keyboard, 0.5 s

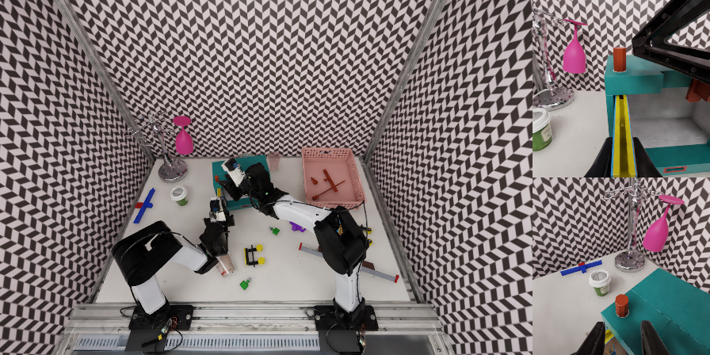R -163 647 525, -83 23 51, 52 1 85, 32. L -187 726 476, -13 -1 99, 99 0 13, 14. Camera 878, -1 77 64, 100 1 0

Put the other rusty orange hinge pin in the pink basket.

R> x1 L> x14
